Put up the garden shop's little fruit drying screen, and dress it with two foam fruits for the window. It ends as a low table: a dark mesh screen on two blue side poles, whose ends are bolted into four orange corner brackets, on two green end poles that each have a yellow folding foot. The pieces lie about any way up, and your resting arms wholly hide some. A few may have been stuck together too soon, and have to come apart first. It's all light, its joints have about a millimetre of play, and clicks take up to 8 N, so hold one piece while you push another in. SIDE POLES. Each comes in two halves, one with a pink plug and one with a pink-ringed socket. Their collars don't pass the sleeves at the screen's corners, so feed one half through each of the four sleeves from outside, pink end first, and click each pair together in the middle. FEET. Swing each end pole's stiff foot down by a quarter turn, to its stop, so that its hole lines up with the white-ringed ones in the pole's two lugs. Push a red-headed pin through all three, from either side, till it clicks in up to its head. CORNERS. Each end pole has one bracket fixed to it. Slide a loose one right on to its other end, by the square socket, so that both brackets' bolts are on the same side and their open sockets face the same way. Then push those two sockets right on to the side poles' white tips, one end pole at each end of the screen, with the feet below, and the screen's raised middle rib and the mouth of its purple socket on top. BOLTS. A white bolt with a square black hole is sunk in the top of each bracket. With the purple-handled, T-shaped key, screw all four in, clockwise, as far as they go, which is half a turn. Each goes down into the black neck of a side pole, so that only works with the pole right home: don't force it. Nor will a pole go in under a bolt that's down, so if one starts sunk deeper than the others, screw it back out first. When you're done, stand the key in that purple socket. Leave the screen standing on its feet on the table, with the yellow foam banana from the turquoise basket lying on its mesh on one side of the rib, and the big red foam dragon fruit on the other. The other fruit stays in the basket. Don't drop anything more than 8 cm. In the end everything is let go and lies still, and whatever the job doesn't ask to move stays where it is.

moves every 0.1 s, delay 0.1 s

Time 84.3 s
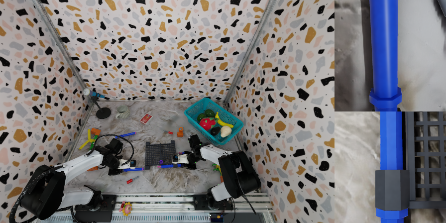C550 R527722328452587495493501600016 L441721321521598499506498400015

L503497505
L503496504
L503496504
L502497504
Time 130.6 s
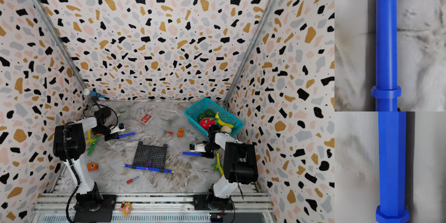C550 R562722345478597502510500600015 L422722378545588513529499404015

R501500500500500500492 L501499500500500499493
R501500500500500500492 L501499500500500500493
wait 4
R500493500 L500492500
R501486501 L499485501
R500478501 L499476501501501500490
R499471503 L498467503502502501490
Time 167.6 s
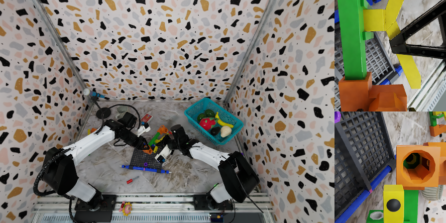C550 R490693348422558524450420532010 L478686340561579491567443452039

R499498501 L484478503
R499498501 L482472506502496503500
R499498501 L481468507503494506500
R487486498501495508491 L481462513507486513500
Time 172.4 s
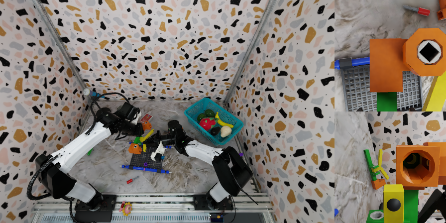C550 R474672340403522495477404518010 L469671357530589534595476479039

L504507504
L503507503
L503507503
L503507503
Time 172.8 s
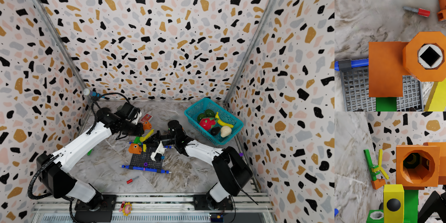C550 R474672340403522495477404518010 L470672358530589534595475480039

L502506502
L501503501
hold
hold
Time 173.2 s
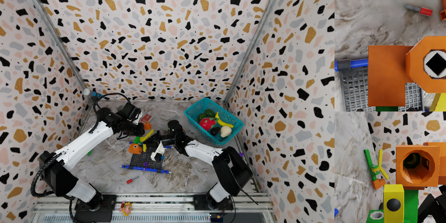C550 R474672340403522495477404518010 L470673358530589533595476480039

hold
L500500500499500500468
L500500500499500500468
L500500500499500500484
L500499500500500500492
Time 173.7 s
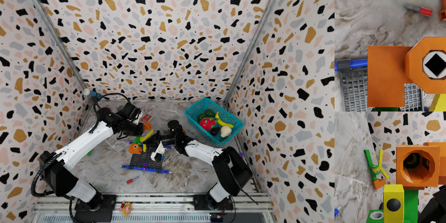C550 R474672340403522495477404519010 L470673358530589533595475480016

L500499500500500500492
L500499500500500500492
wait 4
R500501500501500501491 L500500500498499492490
R501502500500501502491 L499501500496499485490
R501503500501501504491 L500501499494498477490
R501501499502501505491 L500499498494498473490
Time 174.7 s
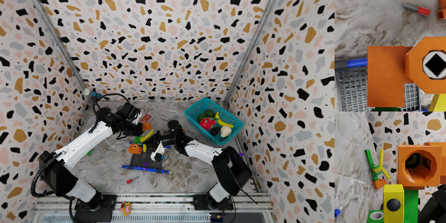C550 R474673340403522495478405520010 L470675358540587529591463483016

R501499499503501506491 L500496498494497472490
R501498499504501507491 L500495498494497472490
R501498500504501507491 L501495499494497472490
R502498500504501507491 L501496499494497471490
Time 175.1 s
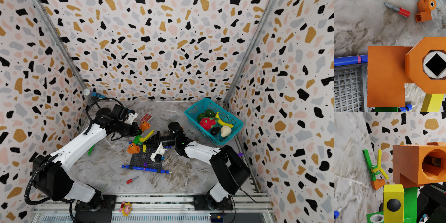C550 R474674340402518496482404520010 L469676358560575526579440490016

R502497500504501507491 L501495499494496471490
R502495499504501508491 L501493498494496471490
R502494500505501508491 L501492499494496471490
R502493500505501508491 L501491499495496470490
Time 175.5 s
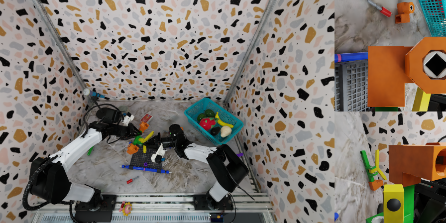C550 R474675340401515496485403520010 L468677358575562524564423497016

R502493501505501508491 L501491500495496470490
R502492501506502509491 L502490500495497470490
R502491501506502509491 L503489501496497470490
R502490501507503509491 L503488501496497471490
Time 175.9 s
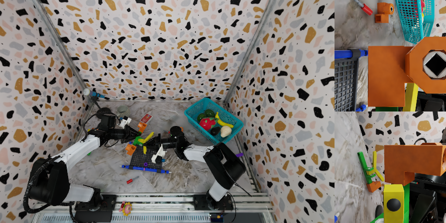C550 R474676339401510496489403520010 L468679358589538525537408508016

R502490501507503509491 L502487501496497471490
R501490502507503509491 L501488502496497471490
R501492502507503509491 L501489502496496471490
R501491501507502509491 L501489502496496471490
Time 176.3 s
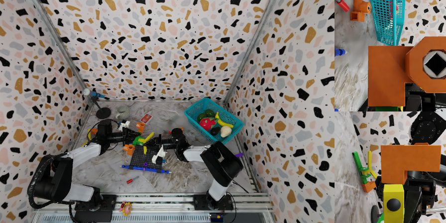C550 R474678340400506497494402521010 L468681358595515527511402516016

R501488500508502508491 L501484501500497479490
R500486499508502507491 L500481500502497485490
R500486498508501506491 L500480498504498491490
R500489497506501505491 L500485497503499495490
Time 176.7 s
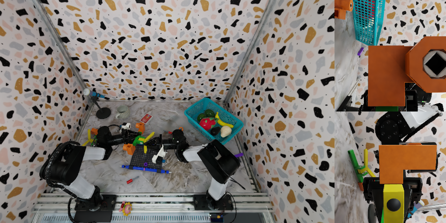C550 R474676341400502499498402517010 L468679359596503528498401517016

R500493497504501503491 L500491496502499497490
R500494497504501503491 L500493496501499497490
R500495496503500503491 L500494496
R500496497503501502491 L501494498
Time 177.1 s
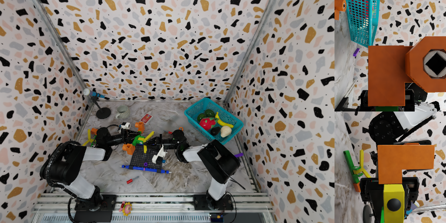C550 R474675340400501498499401516010 L468678358596501529496401516016

R501496499503501502491 L501494499
R501497500 L501496500
R500498500 L501497500
hold
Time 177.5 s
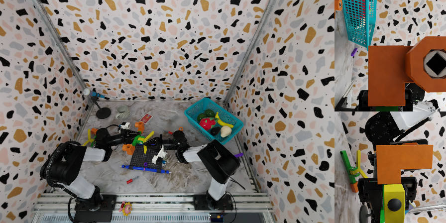C550 R474674340400499499501401515010 L468677358596500529496401514016

hold
hold
R500500500501500500523
R500500500501500500523
R500503500499500499518
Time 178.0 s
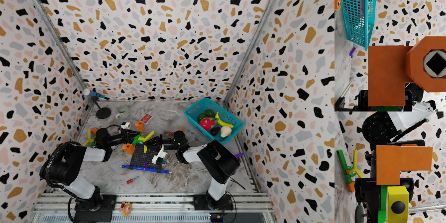C550 R474672339400495498505400508031 L469676358596500529494402520016

R502510503493500496500 L497501501504500502490
R502512504492501495500 L496500501506500502490
R502512504492500495500 L497500501506500502490
R509512503491500495500 L498499500506500502490
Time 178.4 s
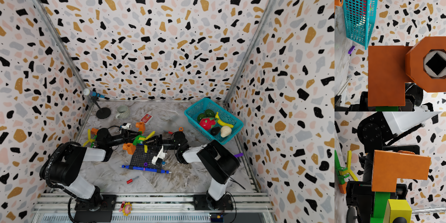C550 R474672339400496498503400509032 L469677358596500529495402519016

R517511503492500496500 L498499500505500501490
R525508501494500497500 L498499501503500501490
R529509496495499498500
R528505501493499497500
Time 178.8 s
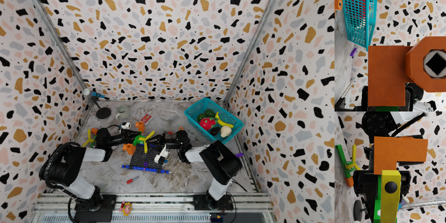C550 R480673341400498502502401511032 L469677358595501530496401516016

R527500507491499497500
R515490519487502496505
R503484528483503495505
R494479532481504494500
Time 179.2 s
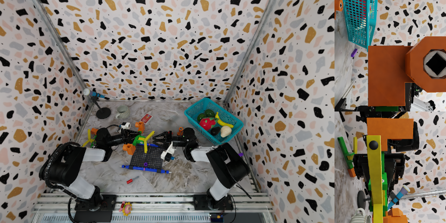C550 R485667348400500505501402517037 L469677358595501530496401516016

R494481532478506493500
R497489534473510491500
R498493538469512489500
R501503543465516487500
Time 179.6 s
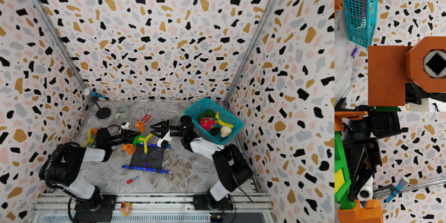C550 R483658358401506512498405531037 L469677358596501530496401516016

R504513546462519486500
R509533547457522483500
R511550548453524481500
R518567546450527478500
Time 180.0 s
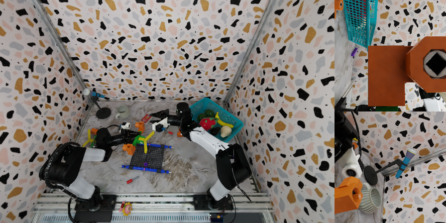C550 R483655372406522526497418557037 L469677358596501529496401516016

R523575542449529476500
R532583533449531474500
R538587527449533472500
R547590515450533469500
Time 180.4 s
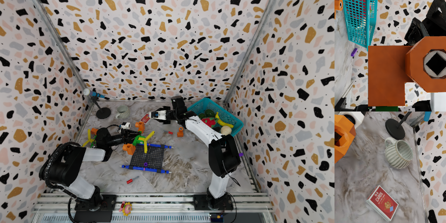C550 R489675388428560535504453588037 L469676358596501529496401516016

R553589506451533467500
R559583492454532466500
R563576483456531465500
R559562475462526467500
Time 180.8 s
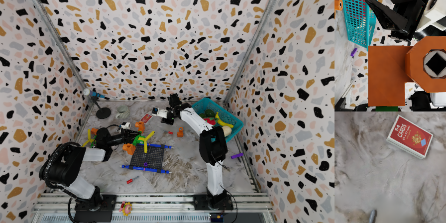C550 R503695392461589524523484596037 L469676358596501529496401516016

R554550473467521470500
R539535474475514479500
R526524478482508487500
R516516482488505493500
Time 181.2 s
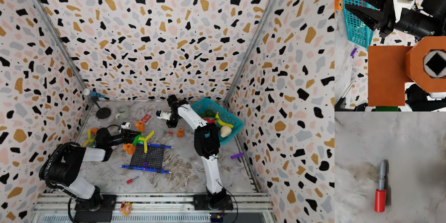C550 R512702389481597513533494594037 L469676358596501529496401516016

R510513486491503496500
R507512489492502497500
R506512489492501498500
R505511491493501498500
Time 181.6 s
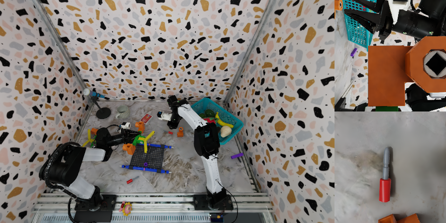C550 R514703387484598509535497594037 L469676358596501529496401516016

R503510494495500499500
R501505497
hold
hold
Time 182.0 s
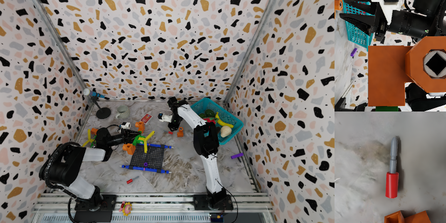C550 R515705385486599505536501593037 L469676358596501529496401516016

R498499501
R498500501
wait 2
R497510501500502501500
R496521502500503500500
R496530502500504500500
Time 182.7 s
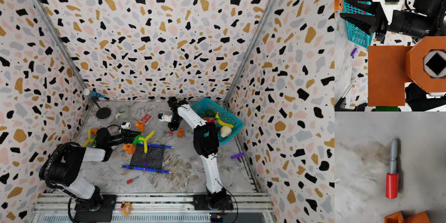C550 R515706386485599506536500593037 L469676358596501529496401516016

R496535500499505500500
R496529501500504500500
R495522503501503500500
R495517503
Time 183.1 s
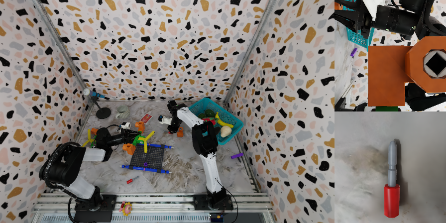C550 R515715387485599506540501592037 L469676358596501529496401516016

R496517501
R496517499
R496515498
R496514498
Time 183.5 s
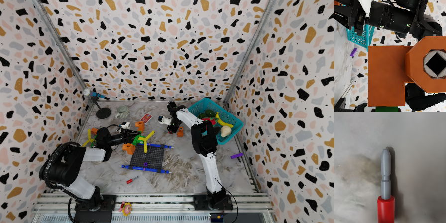C550 R514717388485599506541501591037 L469676358596501529496401516016

R496514497
R496516496
R497514495
R497511495
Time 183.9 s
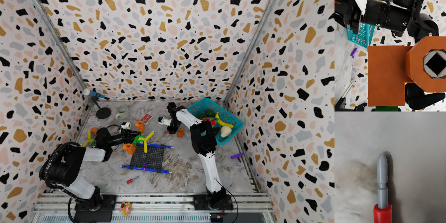C550 R514720388485599507541500591037 L469676358596501529496401516016

R497508495
R497507495
R497507495
R497506495
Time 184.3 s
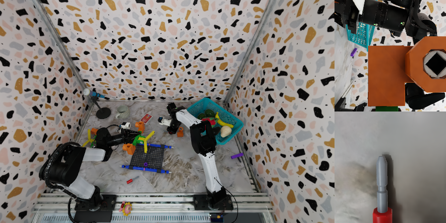C550 R514721388484599507541500591037 L469676358596501529496401516016

R498505496
R499503498
R501502499
R502501500
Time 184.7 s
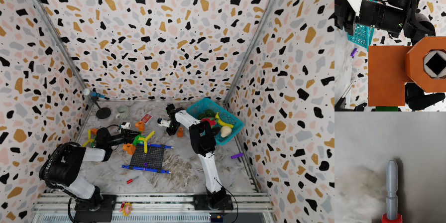C550 R513722387485599506541501591037 L469676358596501529496401516016

hold
hold
hold
hold
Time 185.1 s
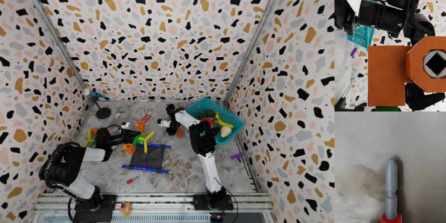C550 R513722387485599506541500591037 L469676358596501529496401516016

hold
R500500500500500500470
R500500500500500500470
R500500500500500500485
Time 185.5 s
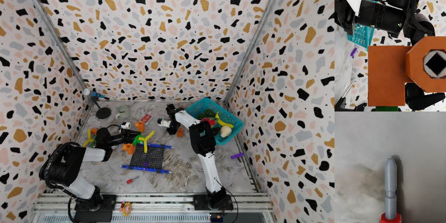C550 R513722387486599506541500591014 L469676358596501529496401516016

R500500500500500500493
R500500500500500500493
R500500500500500500493
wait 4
R500492500 L500501499
R499485501 L501501499499501500490
R499475501500501501490 L501502499
R498466502
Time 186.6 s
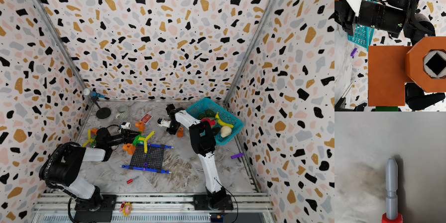C550 R513720387486599505541501591014 L469676358596501529496401516016

R493452501503507505490
R490440498504512509490
R478425494504524519490 L490502510498496500490
R466411492506534528490 L480502520497492500490
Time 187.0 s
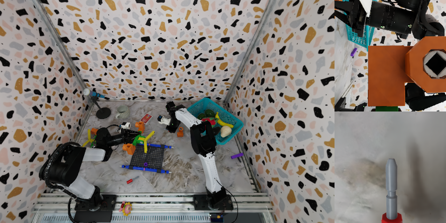C550 R512712386483598507551503586014 L468676359596501530496401516016

R455413488503541537490 L466503535496486500490
R449424486499544543490 L459506543494483500490
R446436485493543548490 L459512550490482499490
R446441485489541551490 L461517553487481499490
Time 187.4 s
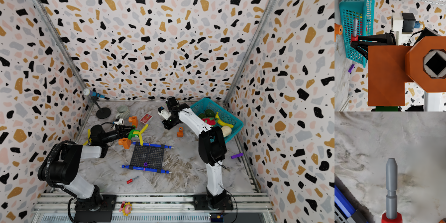C550 R501693380459589519578523558014 L456675370590500544493402516016

R447437481484537554490 L465521557484482498490
R448429478482534556490 L467522559483482498490
R450423471479528557490 L480526558482484498490
R451421465476523557490 L493530556480487498490
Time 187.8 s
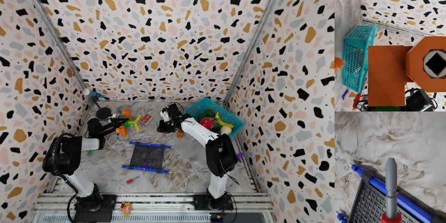C550 R489686369433571522574565516014 L445678389581505559487404525016

R451423459472515555490 L519526531482495498490
R452425456469510554490 L540521508485502499490
R448433464471504547490 L541509479489505499490
R445440471474500542490 L528499467493503500490
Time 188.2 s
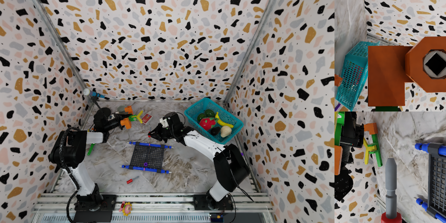C550 R475675353410542514537589471014 L455683394581512557486409539016

R457447489485498532490 L509494470496499500490
R472461502492498523490 L501491476
R486472511498499515490 L501495485
R492475514502499512490 L502503486
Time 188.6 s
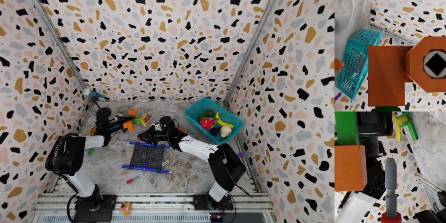C550 R466672350405529509523587457014 L455679388580512558486409538016

R494474516506499511490 L503505485497500500490
R494472518508499510490 L503503484
R495470515509498509490 L503502487
R495468511509498509490 L504502490
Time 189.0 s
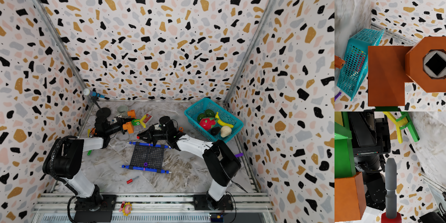C550 R465674354404528509521586453014 L455679385580513559486409539016

R496467507510498509490 L504504492
R497469506510498508490 L504505493
R497470506509498508490 L504505493
R497470506509499507490 L504505493
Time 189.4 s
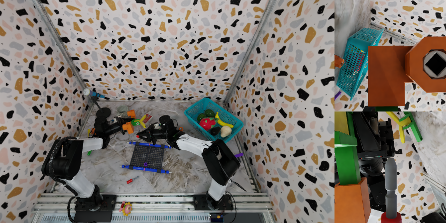C550 R465672354404526508519587454014 L455679385580513558486409539016

R497474505508499506490 L503503494
R499481503506499505490 L501501497
R500489501504500503490
R501494500
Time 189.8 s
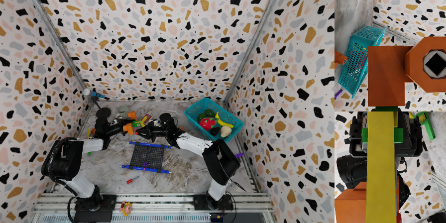C550 R464666356402520509515590460014 L456680383580513558486410541016

R500497499
hold
hold
hold
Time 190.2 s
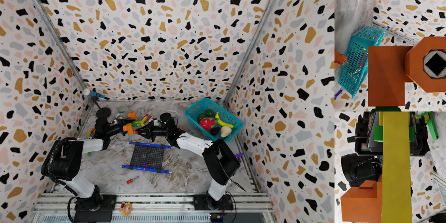C550 R464666356402519509514591460014 L456680383580514558486410541016

hold
R502501501
R503502503
R502503504500501499490
R502504505
R501504506
R501504507
R500505508499501499490
R500506509
R499507510
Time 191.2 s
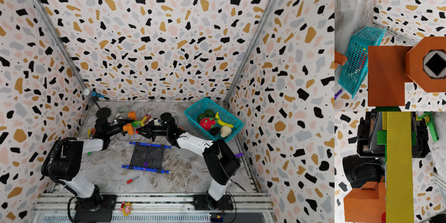C550 R464665357402519510514591461014 L456680383580514558486410541016

R498508510
R498511511
R498513512498501498490
R499514511498501498490
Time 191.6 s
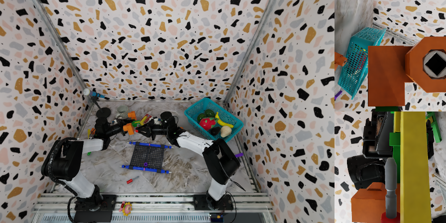C550 R464665358402518510513591461014 L456680384580514559485410541016

R499514509498501498490 L501499498
R499513508498501498490 L502499498
R499513508498501498490 L502499498
R499513508498501498490 L502499498
R499514508497501497490 L502499498
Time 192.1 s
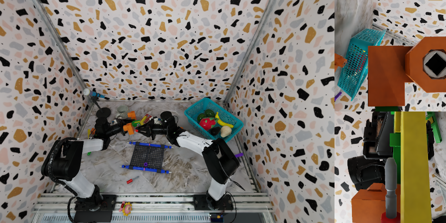C550 R464665358402518509513591461014 L456680384579514559485410541016

R499513508498502497490 L502499498
R501512507498502497490 L502499497
R501512506498502497490 L503499496
R501512506498502497490 L503499496
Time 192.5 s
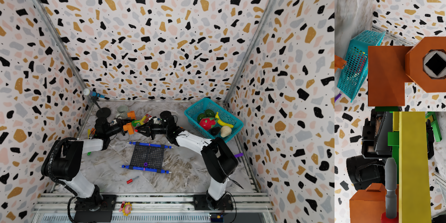C550 R463665359402518508513591461014 L455680384578514560485410540016

R502511506498503497490 L504499496
R502511506498503498490 L504498496
R502511506497503498490 L504499496
R503509500498503497490 L504498496
R503507494499502496490 L504499496
R503507494499502496490 L504498496
R503505491498503496490 L504498496
R504503488498503497490 L504499496
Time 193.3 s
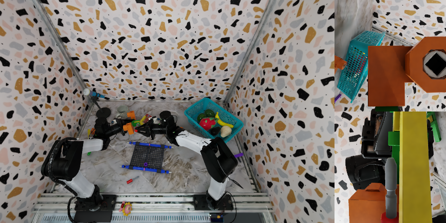C550 R463665358402518508514591462014 L455680384579514560485410541016

R504503488498503497490 L504499497
R504502488498502497490 L502499498
R504501488498502498490
R504502489498502498490
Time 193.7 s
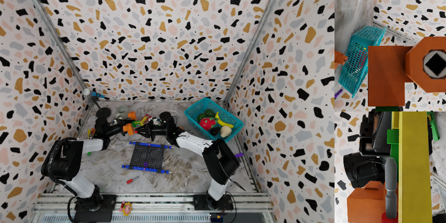C550 R463665356402519509515591462014 L456680383581513557486410541016

R504501489498502498490 L499499502
R503501490498501498490 L497500503
R503501490 L497500504
R503501490 L497500504
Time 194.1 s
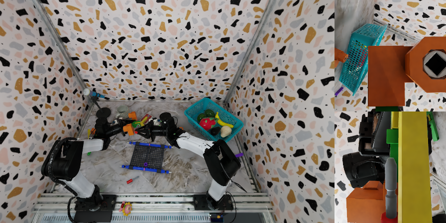C550 R463665356402520510515591462014 L457680383581513557486410541016

R503502492 L497500504
R503502493 L497500503
R502503494 L497500503
R502503495 L497500503
R502503495 L497500503
R502503495 L497500503
R502503495 L498500503
R502502495 L498500503
R502502495 L498500502
R502500495 L498501502
